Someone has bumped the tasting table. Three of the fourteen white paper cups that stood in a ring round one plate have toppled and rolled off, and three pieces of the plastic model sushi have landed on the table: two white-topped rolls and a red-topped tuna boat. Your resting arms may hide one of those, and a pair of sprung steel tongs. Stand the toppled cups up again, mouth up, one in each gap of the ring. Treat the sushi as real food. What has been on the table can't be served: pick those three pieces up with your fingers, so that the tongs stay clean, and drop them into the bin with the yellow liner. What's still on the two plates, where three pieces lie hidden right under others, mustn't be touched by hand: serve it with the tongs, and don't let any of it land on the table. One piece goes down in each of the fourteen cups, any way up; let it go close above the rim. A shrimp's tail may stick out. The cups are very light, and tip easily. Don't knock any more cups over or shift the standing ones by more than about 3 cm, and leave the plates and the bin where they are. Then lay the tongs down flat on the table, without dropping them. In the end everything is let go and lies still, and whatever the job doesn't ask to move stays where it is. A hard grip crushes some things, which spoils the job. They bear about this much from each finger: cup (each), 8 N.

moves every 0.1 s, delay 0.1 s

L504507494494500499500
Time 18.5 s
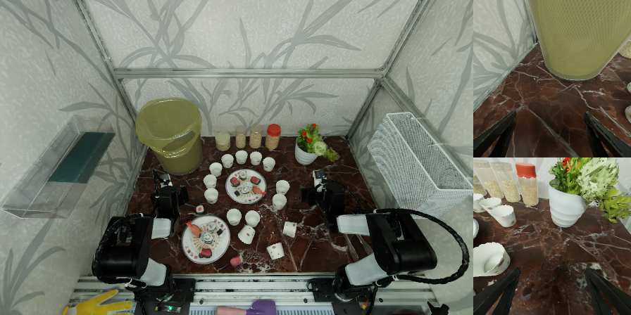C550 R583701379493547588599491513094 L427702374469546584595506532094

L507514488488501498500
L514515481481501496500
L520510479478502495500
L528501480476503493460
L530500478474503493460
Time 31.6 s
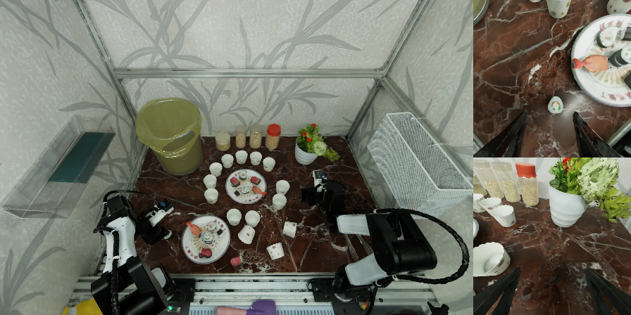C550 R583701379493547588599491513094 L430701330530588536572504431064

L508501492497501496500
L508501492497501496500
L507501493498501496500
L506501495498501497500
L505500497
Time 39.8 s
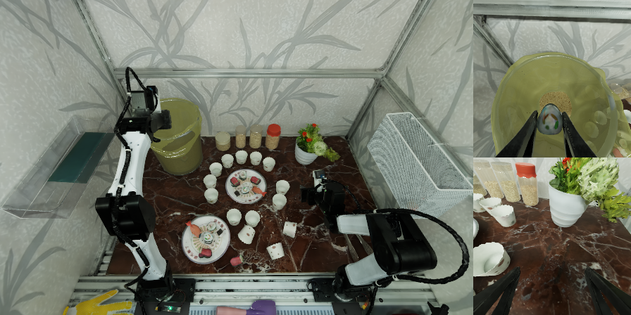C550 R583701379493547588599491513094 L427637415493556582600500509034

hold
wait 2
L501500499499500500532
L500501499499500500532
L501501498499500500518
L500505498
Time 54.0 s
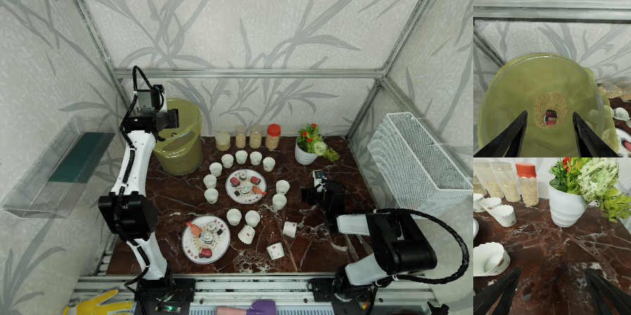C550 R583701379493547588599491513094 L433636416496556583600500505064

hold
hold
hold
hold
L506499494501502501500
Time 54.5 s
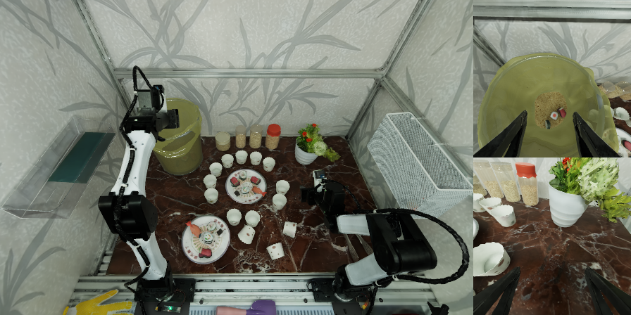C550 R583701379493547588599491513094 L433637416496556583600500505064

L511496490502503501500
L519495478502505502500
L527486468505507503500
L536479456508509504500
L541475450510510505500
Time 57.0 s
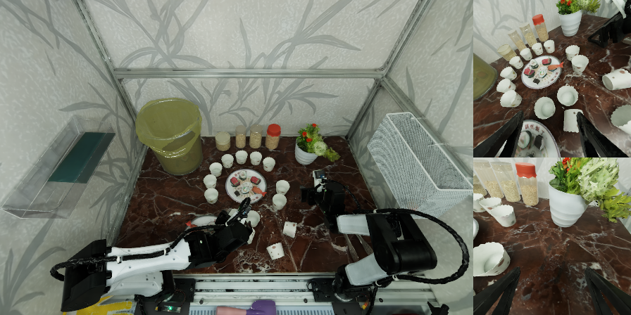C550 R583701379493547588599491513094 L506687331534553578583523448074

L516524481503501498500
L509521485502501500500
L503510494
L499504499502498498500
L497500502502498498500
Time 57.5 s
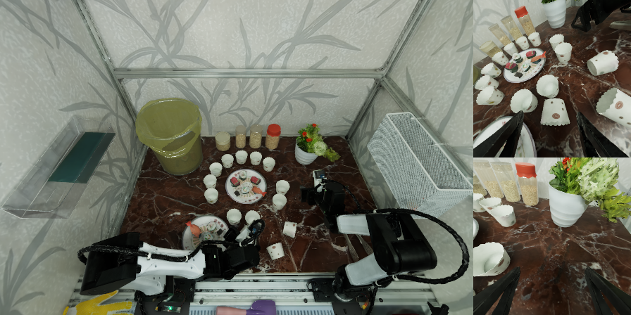C550 R583701379493547588599491513094 L511695325537553577580524445074

L496500501502498499500
L495501501
L495501501
L496501500
L498499500
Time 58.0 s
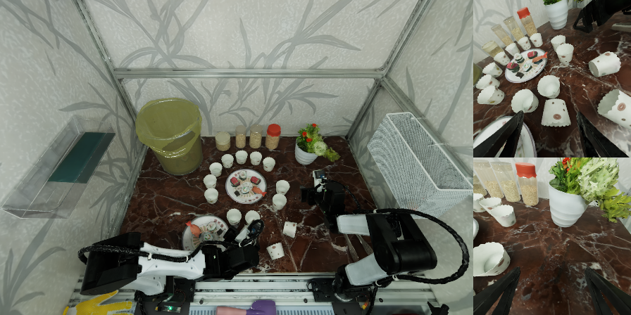C550 R583701379493547588599491513094 L510696325536552578581525446074

hold
hold
hold
L503504500500500497500
L506509500501500495500
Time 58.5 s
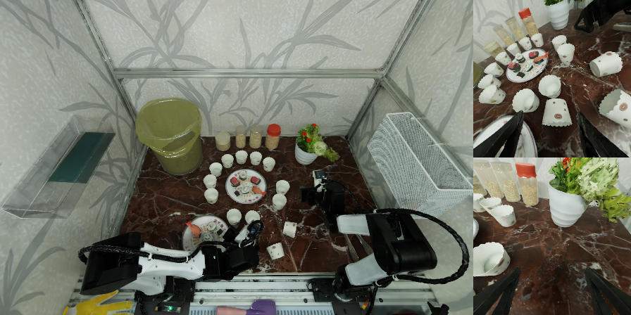C550 R583701379493547588599491513094 L510695325536551578581524447074

L507519500501500495500
L508525500501500496500
L505526502500501497500
L503523503500501496500
L499520503500501498500
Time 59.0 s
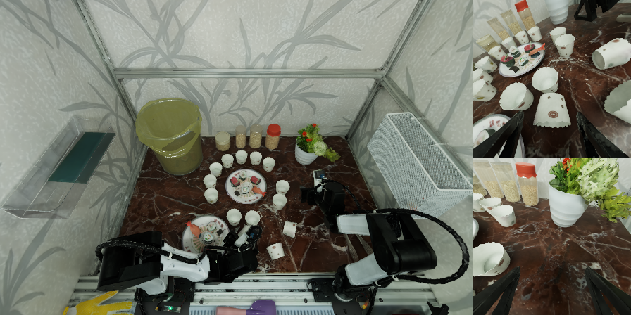C550 R583701379493547588599491513094 L510706325536550579582524447074

L497520502499501501500
L499513502
L501507502
L502503502
L501503501
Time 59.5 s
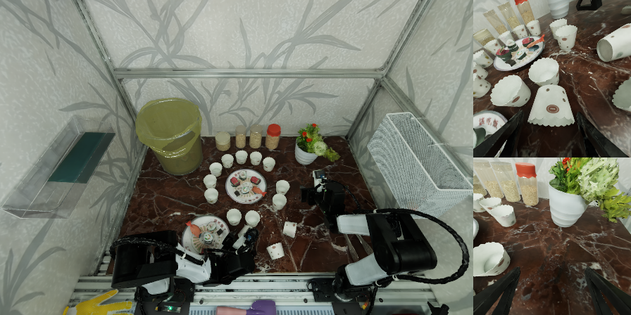C550 R583701379493547588599491513094 L509710325537550579582523448074

L501505501499501502495
L500505501499502503495
L500505501499502503494
L501503500500501502494
L501502499500501501494
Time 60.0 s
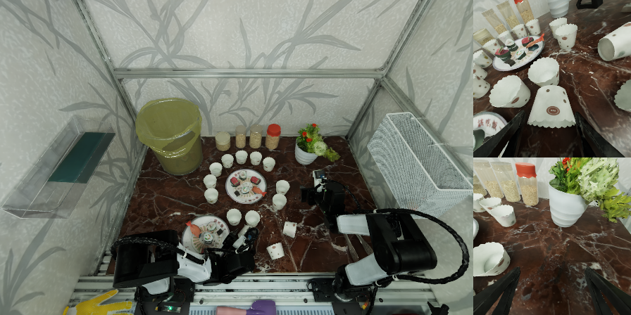C550 R583701379493547588599491513094 L509711326536551578581524447067

L501501499500501500494
L502499499500501499495
hold
hold
hold
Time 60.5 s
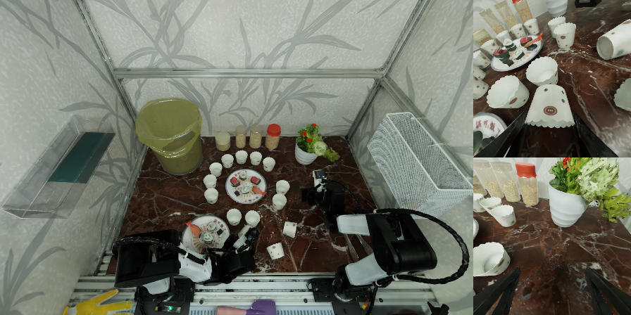C550 R583701379493547588599491513094 L509711326537551578581524446061

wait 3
L497496500500499502500
L495493499499499504500
L493483499499499506500
L493474500499499506500
L496463501499499504500
L495461501499499503500
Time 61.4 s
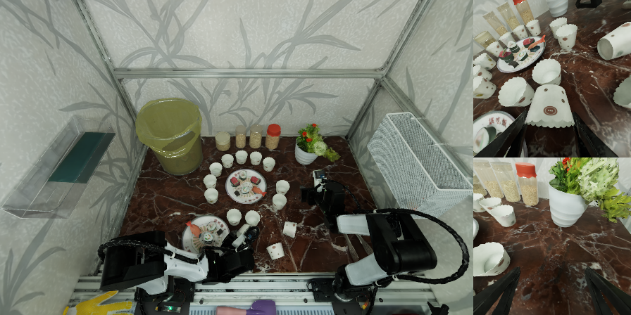C550 R583701379493547588599491513094 L508704325535552578580526446061

L494469501496498503500
L493478502493497502500
L489489504486493503500
L485494505481490503500
L483494506477488502500
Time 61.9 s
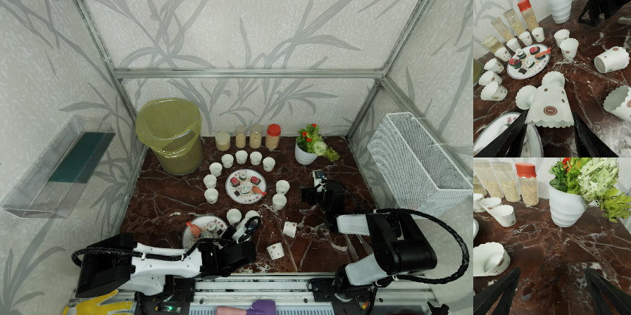C550 R583701379493547588599491513094 L507695327531559574582522448061

L482494507475487501500
L481494507475486501500
L481494507474486501500
L481497506474486502500
L480500505473486503500
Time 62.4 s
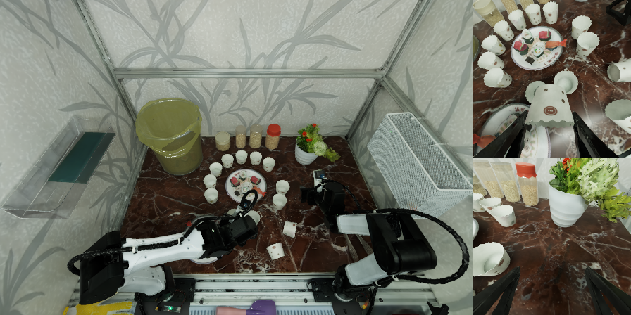C550 R583701379493547588599491513094 L502691334521577561591508459061

L480501504473486503500
L480500503473486502500
L480500503473486502500
L480500503473486502500
L481500502473486502500
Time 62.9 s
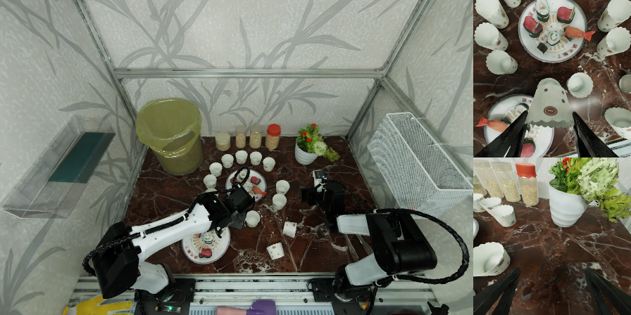C550 R583701379493547588599491513094 L496690340511592538597499476061

L481500501473486502500
L481499500473486502500
L481499500472486502500
L481499499472485502500
L481499498472485503500
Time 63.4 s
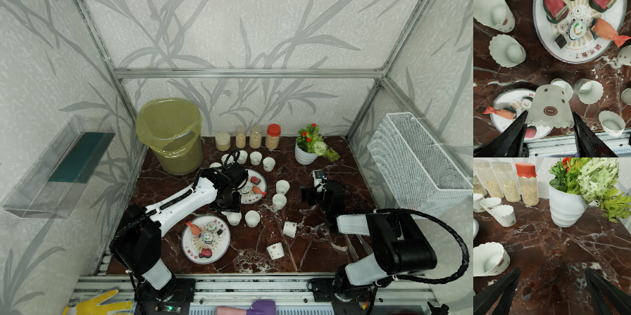C550 R583701379493547588599491513094 L491690347506599513600494495061

L481499497472485503500
L481499496472486503500
L482498497473486502500
L483497497475487502500
L487498498480489502500
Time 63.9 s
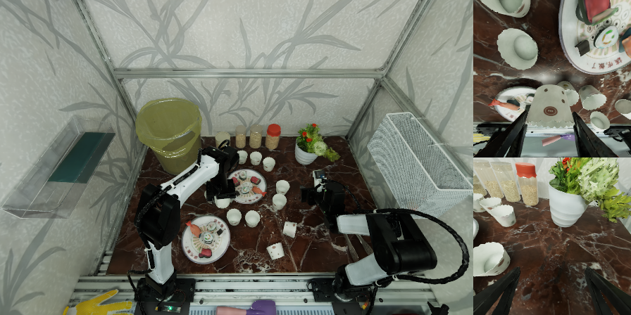C550 R583701379493547588599491513094 L486692354506599488599496514061

L489499498485491502500
L492498493489494502500
L494496490491496502500
L495495489493497502500
L496495490493497502500
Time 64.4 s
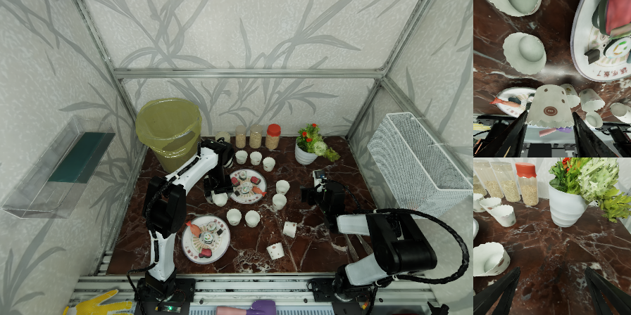C550 R583701379493547588599491513094 L484693356507598481598497519061

L495495490494497502500
L495495491494497502500
L495496491494498502500
L496498493495498502500
L497499495497499502500
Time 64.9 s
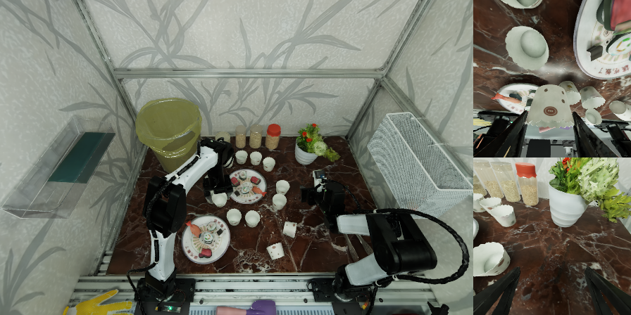C550 R583701379493547588599491513094 L483692354506597477598499521061

L498500497
hold
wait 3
L500508501
L500515502
L500527502
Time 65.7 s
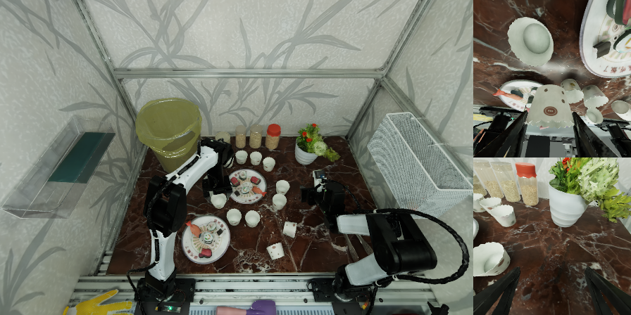C550 R583701379493547588599491513094 L483692353505597475598500522061

L500533502
L501534503
L502525505
L502521505
L501518505
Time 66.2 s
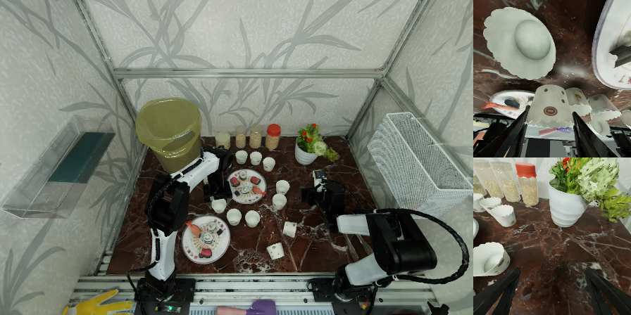C550 R583701379493547588599491513094 L483701353505596474598501521061

L500519503
L500518502
L500515502
L500514502
L500514501
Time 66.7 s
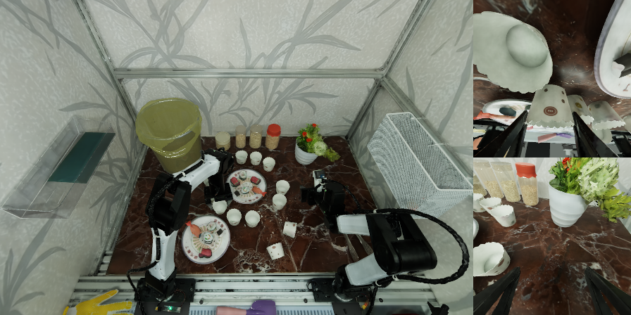C550 R583701379493547588599491513094 L483705353506597475598500521061

L499516500
L499515500
L499512500
L499509500
L499507500
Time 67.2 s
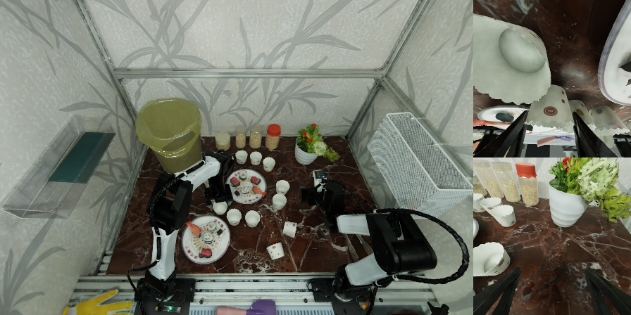C550 R583701379493547588599491513094 L483708353506597475598500521061

L499506499
L499506499500500500508
L498505499500500500508
L499503500500500500505
hold
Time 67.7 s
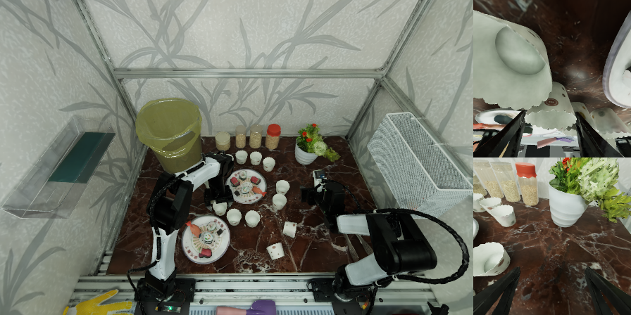C550 R583701379493547588599491513094 L483710353506597475598500522068

hold
hold
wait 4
R499507493494501499500 L498493498
R498513485488502499500 L497486496498500501500
R496514474480504498500 L497478495
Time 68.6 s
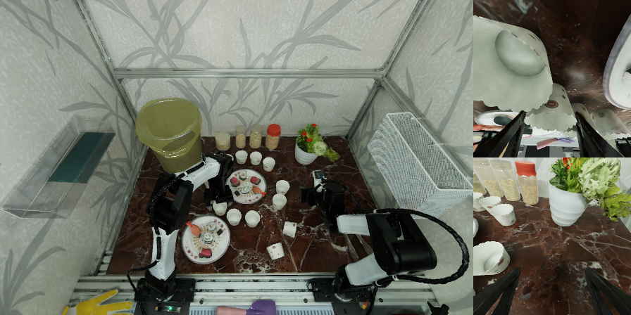C550 R583703377494551586599491513094 L483710353506597475598500522068

R492511467476505497500 L498471495
R488504462473506497500 L498465499
R488504457470507496500 L498461501501501500500
R488505453469508495480 L497464507507504498500
R488504451468508495480 L496470511513506496500
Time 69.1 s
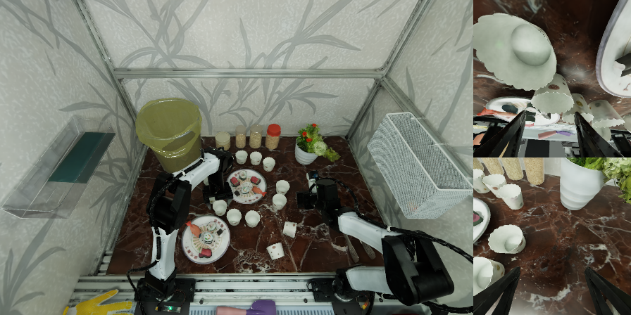C550 R575700368496571571599492514086 L482702354505596474598501522068

R488504450468508494488 L491477513519510494500
R489501451469507494500 L488480516525512493500
R489500451470507494500 L486482518528514492500
R489502451469507494500 L486483521530515492500
R489504450468507493500 L487483523531516492527
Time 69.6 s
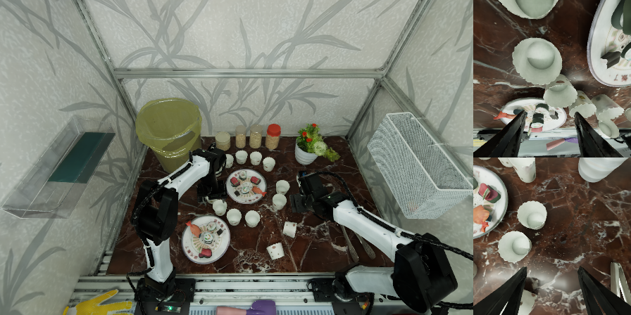C550 R564696355500589546599493514074 L476699355509599493599491511068

R488503450468507493500 L487483524532516492527
R487502449469506494500 L487482524533516492514
R486501448468506495500 L487481524533517491500
R485500448468505495500 L488479525534517491500
R485499448468505494500 L489478525534518491500
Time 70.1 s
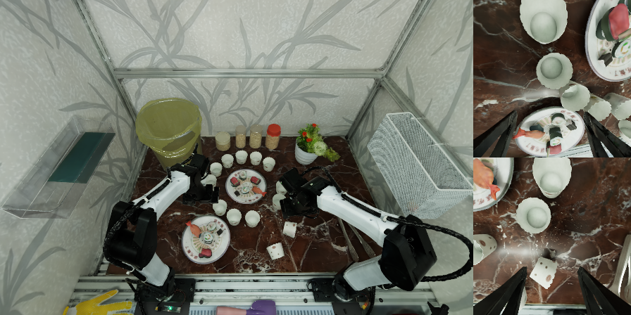C550 R555695343505599515599493513074 L467699357518597519598484493093

R484499448468505494500 L492477524534518491500
R485498447468505494500 L493475524535519491500
R485497447468505494500 L493474524535519491500
R485496448468504494500 L493472524536520491500
R485496449468504494500 L493470523537520492500
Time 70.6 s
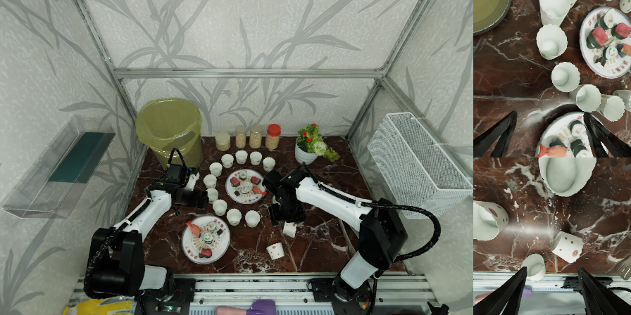C550 R544695330507598484599495513074 L458698359530586542594479474093

R485495450468504493500 L493469522538521492500
R488495453470504493500 L493468521538521493500
R489494457473503493500 L493467520539521493500
R495494465479502493500 L493466518539521494500
R498495473483501493500 L492465517540522495500
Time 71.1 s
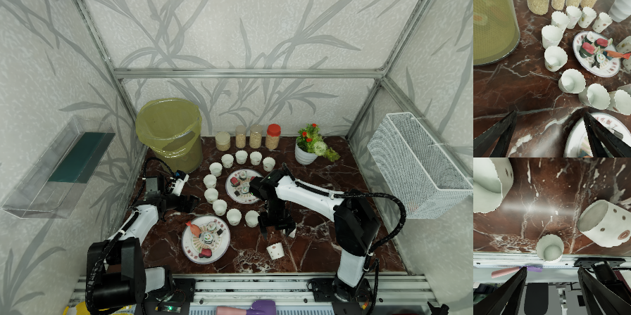C550 R536697319509590458599496513074 L450698362545567559587480455093

R503494480488501493500 L491465516540521496500
R506494484490502494500 L491469514539521496500
R508493485492501494500 L491474510535519497500
R509493486492501494500 L491475509533518497500
R509493486493501494500 L493479508526514499500
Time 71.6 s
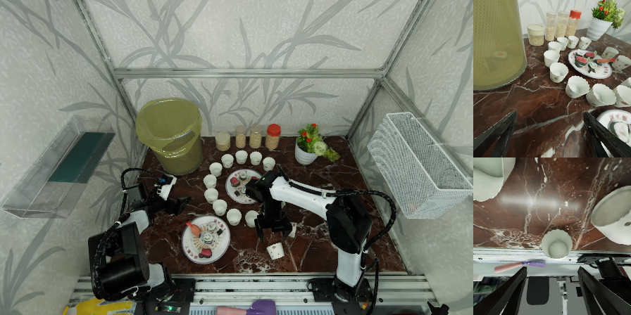C550 R534697317509588454599497513074 L442695365558543569579489440093

R509493486493501494500 L494484506520510499500
R509494488493501494500 L500484504515508501500
R507495490495501495500 L502483503513506501500
R506497494496500496500 L504483503511506502500
R504498496498500498500 L504484502510505502500
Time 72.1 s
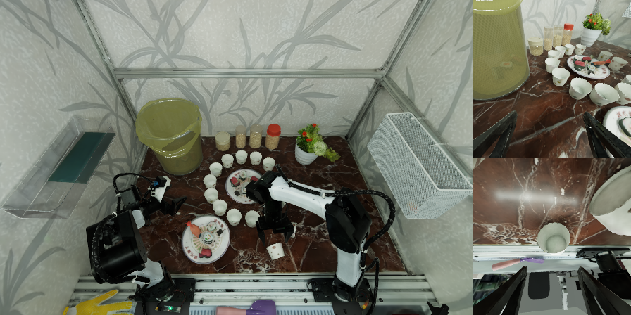C550 R536696314513585449599493512074 L440695366562535570576493436093

R502499499 L504486502509505502500
L504486502509504502500
L503487502508504501500
L502490502506503501500
L501493501504502501500
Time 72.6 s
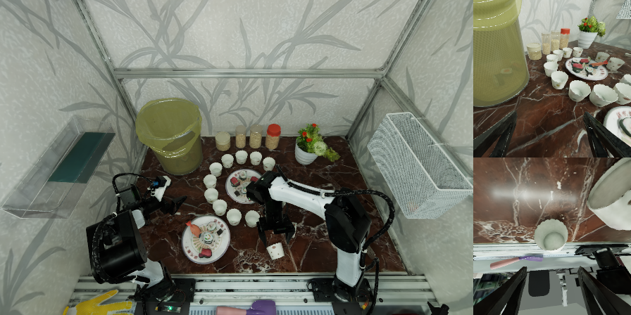C550 R536695314514585448599492512074 L441692366565531570574498433093

L500495501
L500497501
L499498501
hold
hold
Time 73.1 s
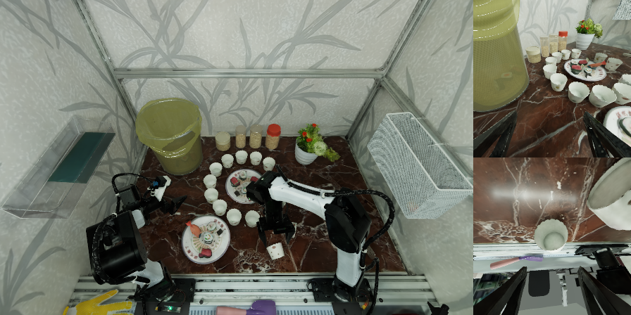C550 R536695314513585448599492512074 L441691366565530570573500432093

hold
R497510504501500502500
R494520507502499504500
R494530507502499504500
R496538504501499504500
R498537503
R498534502501500502500
R499528502500500501500
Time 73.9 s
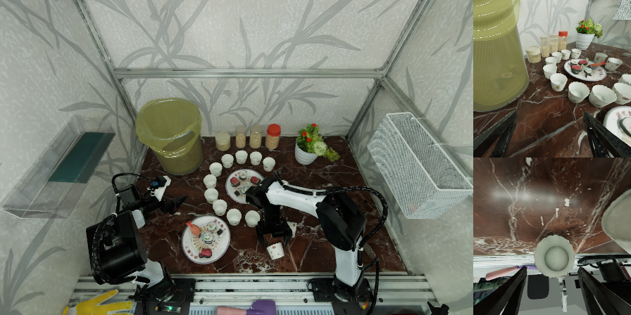C550 R536707314513585449599493513074 L441691366565530570573500432093

R501523501
R502516500
R502509500
R500506501
R501504501
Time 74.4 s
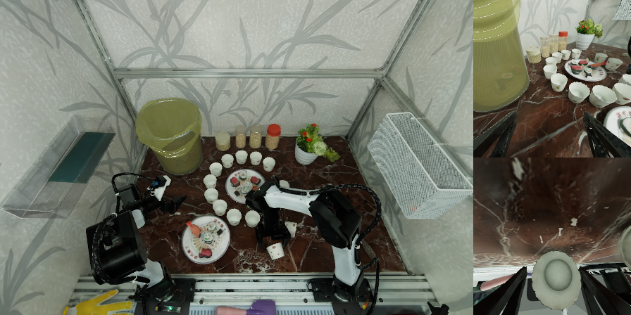C550 R536711314513585449599493513074 L441691367565530570573500432093

R502504500499500500495
R502504500499500500495
R502503500499500500494
R501503500500500500494
R500501500500500500494
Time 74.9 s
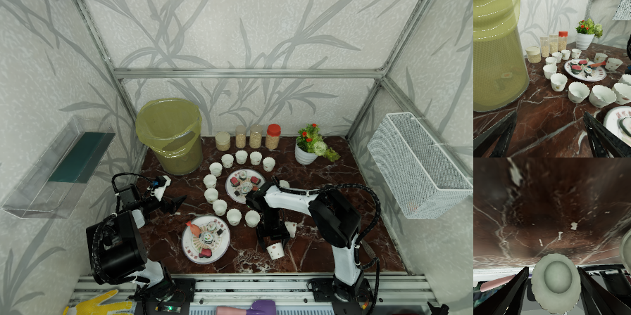C550 R536712314513585448599493513066 L441691366565530570573500432093

R500501500500500500494
R500500500500500500495
hold
hold
hold
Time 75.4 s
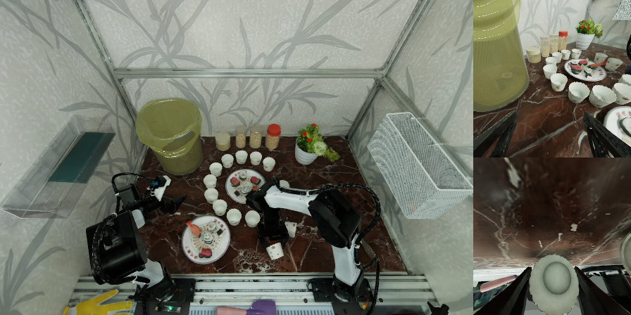C550 R536712314512585449599494513061 L441691367565530570573500432093

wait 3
R502492497499500499500
R504485496498500498500
R506471495497500497500
R506459494497500497500
R503450499499500499500
R503446501501500500500
R502454509506500502500
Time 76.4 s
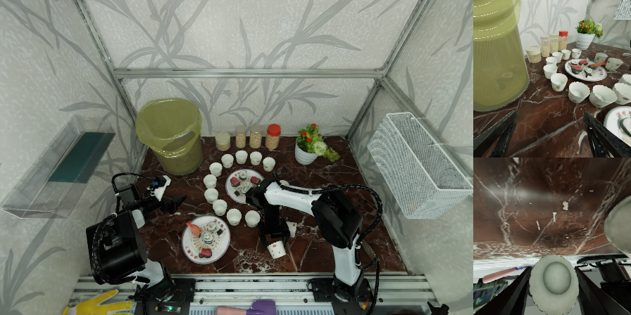C550 R536703314514583447599492514061 L441691367565530570573500432093

R504464516509499503500
R507475529515499504500
R509480542520498505500
R509482555526498506500
R507481565531498509500
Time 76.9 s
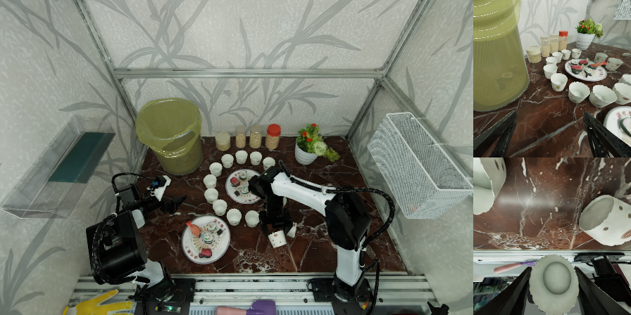C550 R538696324509590458599495511061 L441691367565530570573500432093

R505481571534498510500
R504481574535498510500
R503481577536498510500
R501480579537499510500
R501478580538499511500
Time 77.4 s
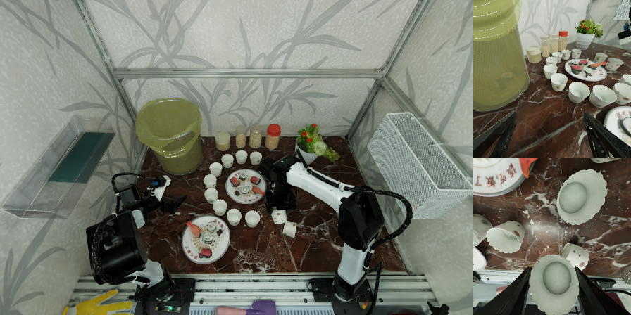C550 R541694347499599489599502510061 L441691367565530570573500432093

R502477580538499511500
R503477579538499510500
R503477579538500510500
R502476580539500510500
R502473581540500511500
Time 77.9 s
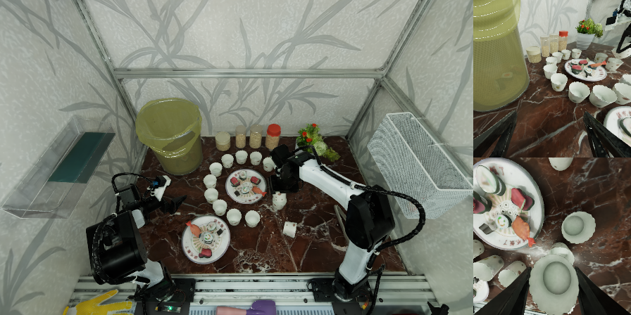C550 R544695371489597522599509511061 L441691367565530570573500432093

R502470581541501511500
R502467580541501511500
R502468572538501509500
R503471565534501508500
R503479549525502505500
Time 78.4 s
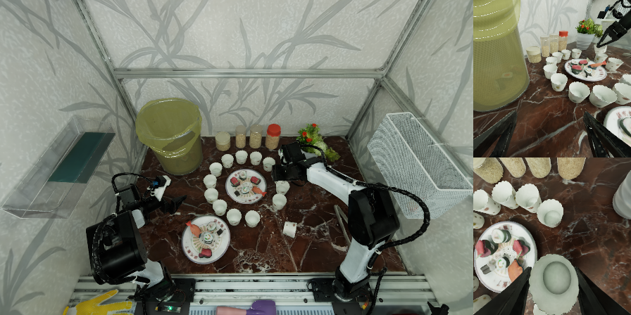C550 R548694392480583552598515514061 L441691367565530570573500432093

R504488537517502503500
R501489525512502502500
R499487519510501502500
R498485515510501502500
R498485514509501502500
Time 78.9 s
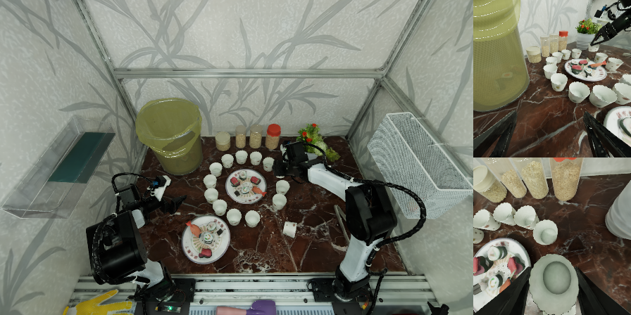C550 R549695398479578559598515514061 L441691367565530570573500432093

R499485513509501502500
R499485513508501502500
R499486511507501501500
R500489508506501501500
R500491506504501500500
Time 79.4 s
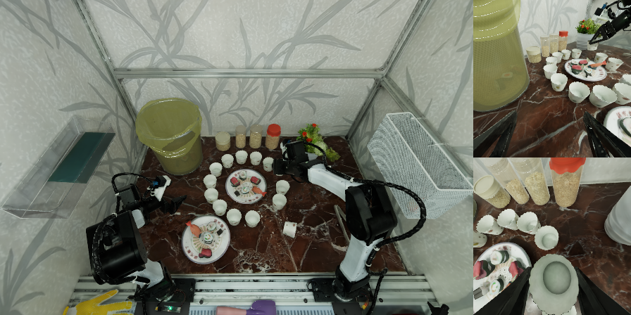C550 R549693401478575563598516515061 L441691367565530570573500432093

R500494503
R501496501
R500497500
R500497500
R500497500
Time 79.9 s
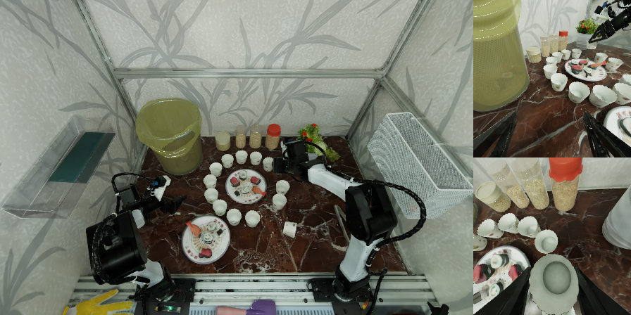C550 R549692402479573564598515515061 L441691367565530570573500432093

R499497499
R499497499
R499498500
R499497500
R499498500
R499497500
R499498500
R500505501
R501512502
R501522502
R501531502
R502539500
R502536500
R502532501
R502527501
